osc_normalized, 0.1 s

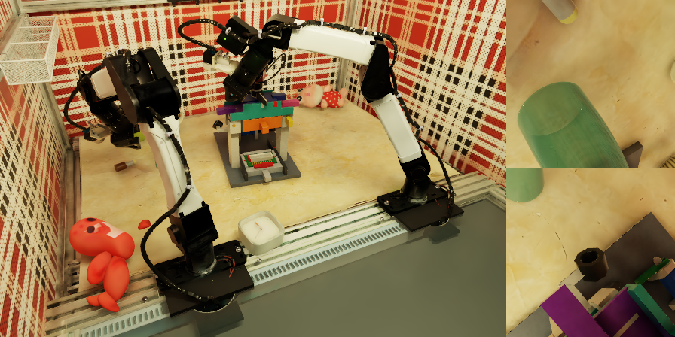R 332 109 252, 56 25 -79, 65 -73 22, 0. L 439 369 123, 45 -36 -82, 83 -17 53, 54. Camera -517 394 640, 75 -32 -58, -39 -92 0

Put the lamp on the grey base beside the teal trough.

[0.000, 0.000, 0.000, 0.000, 0.000, 0.000, 1.00, 0.017, 0.034, -0.031, -0.012, 0.057, 0.101, -0.20]
